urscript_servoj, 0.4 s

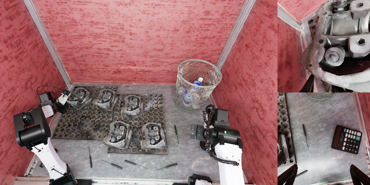R joints -10 54 59 -67 0 -1, 213 -344 203, 46 -9 -88, -18 -98 1, 89. L joints 28 113 68 1 19 47, 476 487 71, 75 3 -66, -31 -87 -38, 26. Camera -134 -41 882, 67 2 -74, 3 -100 0
servoj([-0.1794, 0.9357, 1.0305, -1.1677, -0.0076, -0.0140]) # right
rq_move(2) # right
servoj([0.4828, 1.9688, 1.1921, 0.0141, 0.3260, 0.8242]) # left
rq_move(180) # left

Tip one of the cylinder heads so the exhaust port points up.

servoj([-0.1794, 0.9357, 1.0311, -1.1644, -0.0076, -0.0170]) # right
rq_move(0) # right
servoj([0.4826, 1.9673, 1.1995, 0.0072, 0.3307, 0.8276]) # left
rq_move(255) # left
